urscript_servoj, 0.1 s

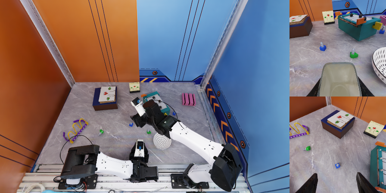R joints 44 77 61 -17 -1 -1, 295 -13 228, 60 59 -55, 71 -70 2, 63. L joints -89 111 60 -28 -73 -74, 170 -31 86, 96 -3 -28, -5 -100 -8, 45. Camera -134 -58 879, 65 0 -76, 0 -100 0
servoj([0.7752, 1.3442, 1.0579, -0.2964, -0.0158, -0.0235]) # right
rq_move(80) # right
servoj([-1.5454, 1.9311, 1.0520, -0.4837, -1.2720, -1.2847]) # left
rq_move(130) # left

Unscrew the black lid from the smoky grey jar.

servoj([0.7312, 1.4212, 1.2100, -0.5136, -0.0518, 0.1811]) # right
rq_move(77) # right
servoj([-1.5244, 1.7879, 1.0921, -0.6003, -1.1380, -1.3329]) # left
rq_move(159) # left
